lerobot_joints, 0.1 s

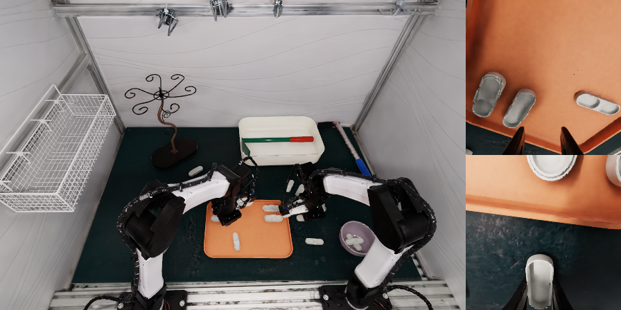R joints 19 100 56 -47 0 -77, 270 -217 17, 0 0 -100, 100 9 0, 23. L joints -42 107 75 -59 -1 19, 248 85 56, -1 2 -100, -88 -48 0, 37. Camera -142 77 865, 65 -3 -76, -3 -100 1
{"right_j1.pos": 18.5, "right_j2.pos": 99.8, "right_j3.pos": 56.3, "right_j4.pos": -46.6, "right_j5.pos": 0.1, "right_j6.pos": -76.7, "right_grip.pos": 25, "left_j1.pos": -42.1, "left_j2.pos": 107.2, "left_j3.pos": 74.9, "left_j4.pos": -59.1, "left_j5.pos": -0.6, "left_j6.pos": 19.5, "left_grip.pos": 40}

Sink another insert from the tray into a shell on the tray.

{"right_j1.pos": 18.5, "right_j2.pos": 99.8, "right_j3.pos": 56.3, "right_j4.pos": -46.6, "right_j5.pos": 0.1, "right_j6.pos": -76.7, "right_grip.pos": 19, "left_j1.pos": -45.0, "left_j2.pos": 103.5, "left_j3.pos": 73.8, "left_j4.pos": -60.7, "left_j5.pos": 0.1, "left_j6.pos": 1.0, "left_grip.pos": 41}
